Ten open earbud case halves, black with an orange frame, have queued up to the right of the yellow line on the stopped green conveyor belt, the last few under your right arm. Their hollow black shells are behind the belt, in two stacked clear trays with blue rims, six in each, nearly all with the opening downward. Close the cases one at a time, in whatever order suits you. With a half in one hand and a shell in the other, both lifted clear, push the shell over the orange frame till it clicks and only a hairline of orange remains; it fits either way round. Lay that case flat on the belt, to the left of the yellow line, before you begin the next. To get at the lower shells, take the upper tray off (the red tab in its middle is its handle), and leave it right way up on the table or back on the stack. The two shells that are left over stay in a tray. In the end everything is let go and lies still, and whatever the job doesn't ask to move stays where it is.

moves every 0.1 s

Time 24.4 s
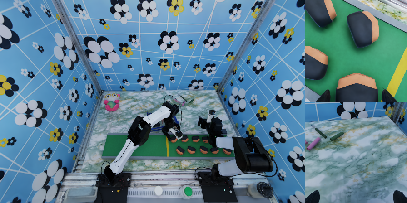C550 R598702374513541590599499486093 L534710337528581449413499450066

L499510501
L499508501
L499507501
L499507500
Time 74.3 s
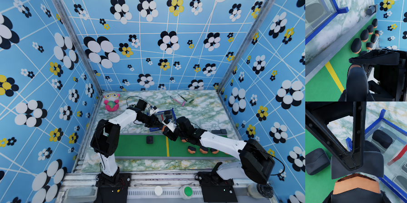C550 R519695346437565543557501582052 L512688349586548481544413480024

R495491505502500502490
R495492506
R495494506
R494495505503500502490
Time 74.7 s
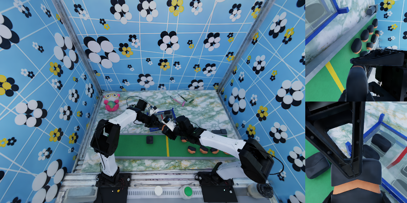C550 R518694347436564543557501582052 L512688350586548481545413480024

R493495504505500503490
R492495505507500506490
R491495507508501509490
R492496506507501508490
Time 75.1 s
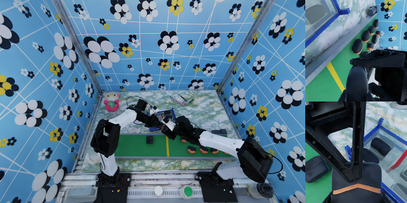C550 R517694348435560546557500582052 L512689350586549482545413480024

R493495505505501506490
R495494503504501504490 L501498498
R496494502504501504490 L502498497
R496494502504501504490 L502498497
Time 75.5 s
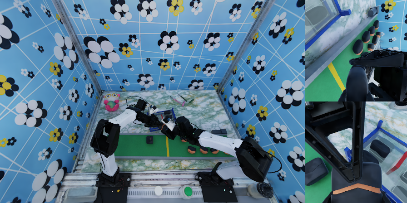C550 R517694348434559547557500582052 L512689351586549483545413480024

R496494502504501504490 L502498497
R496494502503500503490 L502498497
R496494502503500502490 L502498497
R497494502502500502490 L502498497
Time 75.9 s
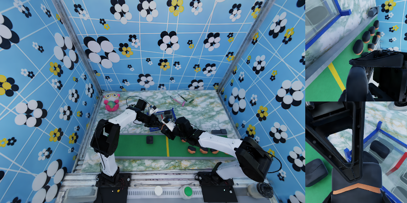C550 R517694348434558548558499582052 L512689351586549483546413480024

R497494502502500502490 L502498497
R497494502 L502498497
R497495502 L501499498
R499497501 L501499498
